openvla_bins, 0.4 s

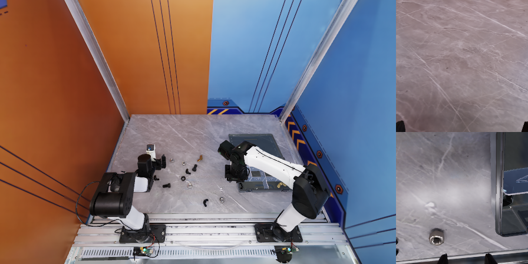R 176 241 806, 2 68 73, 99 7 -9, 33. L -248 138 938, -2 -40 92, 100 3 3, 95. Camera 875, 0 -65 -76

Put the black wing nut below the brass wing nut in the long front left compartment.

96 143 116 128 133 132 89 128 128 128 128 128 128 253
